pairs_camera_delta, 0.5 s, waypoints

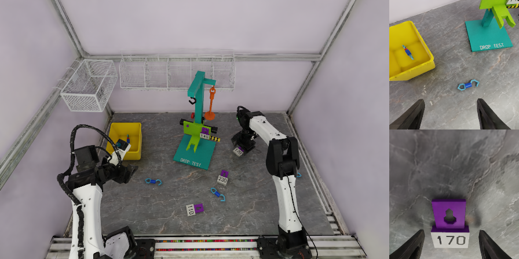R 249 108 1020, -6 66 75, 64 60 -48, 68. L -270 142 752, 29 -5 96, 90 35 -25, 69. Camera 877, 1 -63 -77

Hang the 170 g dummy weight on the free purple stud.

R: position x=-2 y=+4 z=+6 rotation rx=-0.1 ry=-0.8 rz=-1.1 grip=+1 | L: grip=+1
